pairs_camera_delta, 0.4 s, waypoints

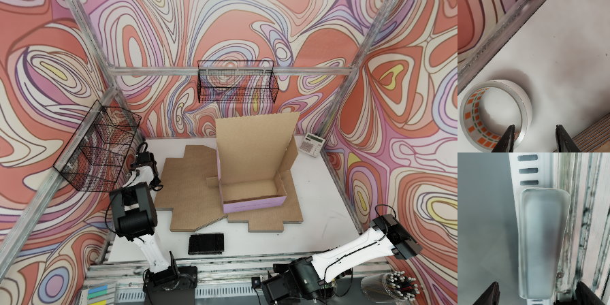R 185 478 673, -5 64 76, 1 -77 64, 70. L -406 176 917, -45 46 77, 63 -45 63, 37. Camera 887, 1 -64 -77

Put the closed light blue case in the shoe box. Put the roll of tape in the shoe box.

R: position x=+7 y=+0 z=+1 rotation rx=+0.6 ry=+1.6 rz=-1.3 grip=+1 | L: position x=+2 y=+18 z=-4 rotation rx=-4.0 ry=+0.4 rz=-0.4 grip=+1
